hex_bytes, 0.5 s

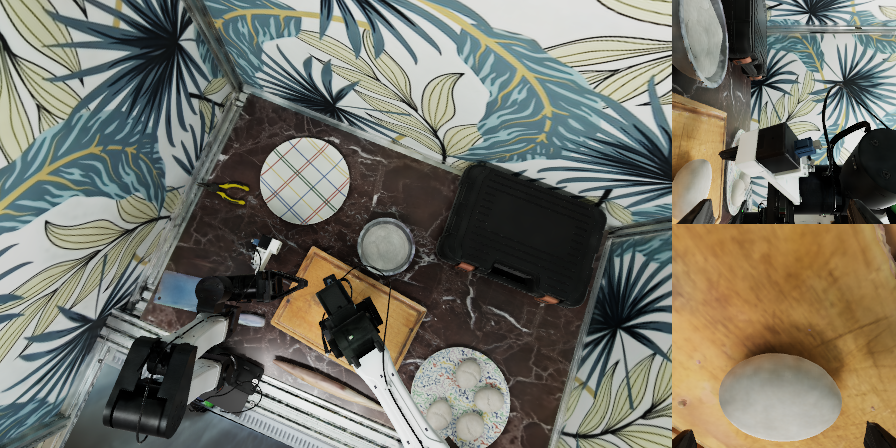R 36 833 -110, 1 100 -2, 89 0 45, 85. L -78 757 -22, 100 0 6, 0 -100 1, 74. Camera 909, 0 99 15, 100 0 0

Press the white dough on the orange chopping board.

8037FE8078008008000EF8008008008008008002EA
